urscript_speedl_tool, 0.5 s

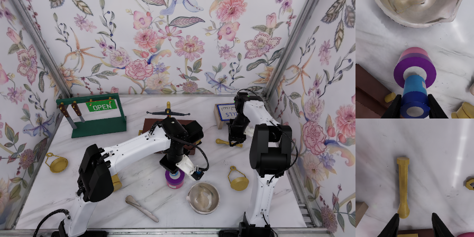R 246 798 539, -11 99 -1, -12 -3 -99, 44. L -10 747 375, 0 100 1, -60 1 -80, 35. Camera 865, 0 77 64, 100 0 0

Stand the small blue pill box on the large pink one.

speedl(in_tool([0.023, -0.019, 0.008, 0.03, 0.05, 0.07]), a=5) # right
rq_move(156) # right
speedl(in_tool([-0.001, -0.001, -0.001, 0.00, 0.00, 0.00]), a=5) # left
rq_move(169) # left
